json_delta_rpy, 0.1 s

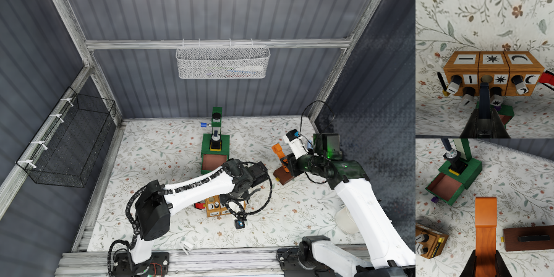R 291 -242 240, 62 33 -71, 43 -90 -5, 20. L 191 -36 138, 19 1 -98, -12 99 -1, 13. Camera -122 54 880, 63 -1 -77, -2 -100 -1

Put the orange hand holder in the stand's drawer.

{"right": {"grip": 0.00}, "left": {"grip": 0.00}}
